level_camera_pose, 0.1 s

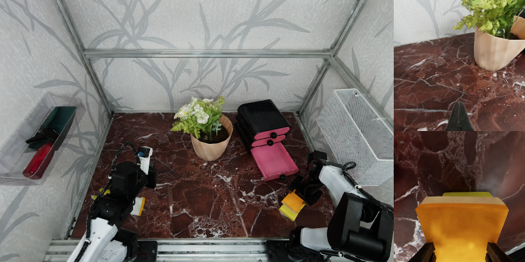R 423 824 326, 0 100 1, 68 1 -74, 54. L -168 675 394, 27 43 86, 95 -1 -30, 0. Camera 882, 0 77 64, 100 0 0
R606706332500600501568501426054 L458669349527543586595499470000

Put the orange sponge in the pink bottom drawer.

R602697344498600503555503416051
